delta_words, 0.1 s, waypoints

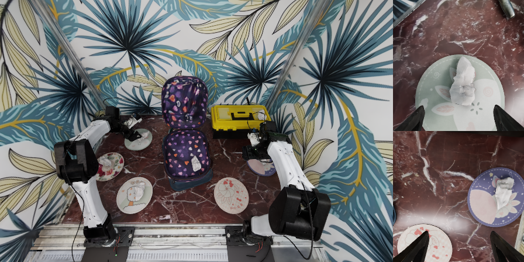R 290 657 364, -1 96 28, 100 -2 9, 79. L -368 721 555, 31 85 43, 74 7 -67, 83. Camera 799, 1 78 62, 100 -1 0

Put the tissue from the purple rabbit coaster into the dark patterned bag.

R right 62 down 35 away 22 tipaway 15 ccw 1 tipleft 1 open 1 L up 1 away 3 tipaway 1 cw 2 tipright 1 close 1
